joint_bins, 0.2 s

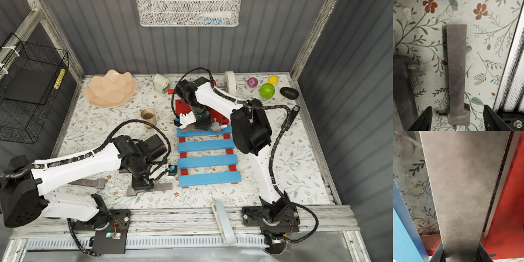R joints 36 128 110 -75 12 -56, 357 -83 76, 7 -20 -98, 100 6 6, 24. L joints -54 73 48 -61 1 31, 115 137 83, 0 -5 -100, -100 -7 0, 54. Camera -177 -38 863, 54 -1 -84, -2 -100 -1

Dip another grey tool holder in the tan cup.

128 128 126 129 128 128 0 128 128 128 128 128 128 141
